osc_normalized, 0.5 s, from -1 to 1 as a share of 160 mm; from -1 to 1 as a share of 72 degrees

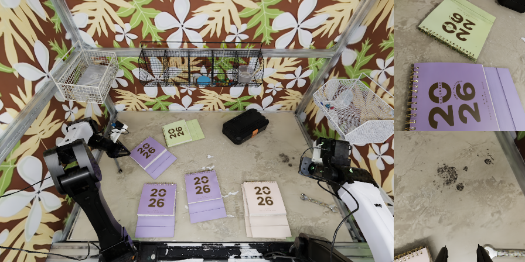R 276 -372 166, 53 -20 -82, -35 -94 0, 29. L 403 393 79, 17 -54 -83, -71 -65 27, 29. Camera -45 62 795, 63 0 -78, 0 -100 0

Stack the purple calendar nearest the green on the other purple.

[0.000, 0.000, 0.000, 0.000, 0.000, 0.000, 0.40, 0.086, 0.095, -0.101, -0.008, -0.034, 0.048, 0.39]
